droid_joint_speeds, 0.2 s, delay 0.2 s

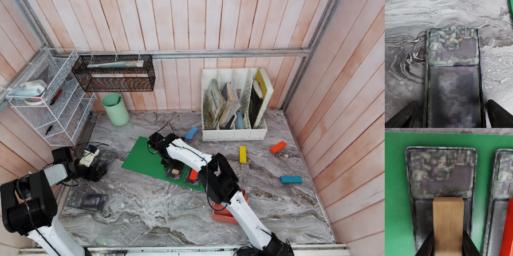R joints 42 142 124 -67 14 63, 402 -8 29, 21 -14 -97, -40 -92 4, 30. L joints 19 114 65 -15 24 40, 432 382 15, 51 -25 -82, -44 -90 0, 89. Camera -77 -55 889, 63 -4 -78, -9 -100 -2

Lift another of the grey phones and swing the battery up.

[0.00, 0.03, 0.05, -0.01, 0.00, 0.00, 0.45, -0.01, 0.01, 0.01, -0.02, 0.00, -0.01, 0.35]
